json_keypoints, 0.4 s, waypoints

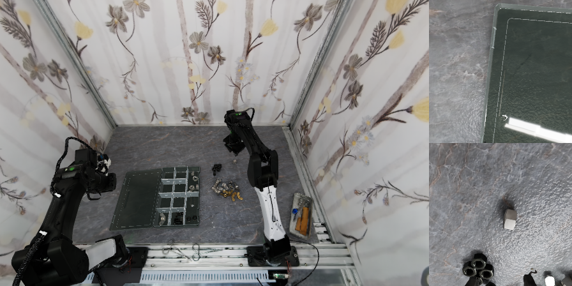R 455 -173 105, 4 1 -100, -70 -71 -3, 31. L 238 365 162, 32 5 -95, 16 -99 0, 20. Camera -130 -74 887, 64 0 -77, -1 -100 0
{"right": {"points": [450.4, -173.7, 225.3, 472.6, -154.5, 106.2, 436.9, -190.6, 104.6]}, "left": {"points": [199.8, 358.8, 275.5, 241.6, 345.1, 162.0, 235.2, 384.9, 162.0]}}

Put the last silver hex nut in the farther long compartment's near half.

{"right": {"points": [462.2, -185.6, 193.4, 481.2, -171.9, 73.0, 440.2, -201.3, 73.8]}, "left": {"points": [200.3, 359.3, 275.6, 242.0, 345.2, 162.2, 235.6, 384.6, 162.0]}}
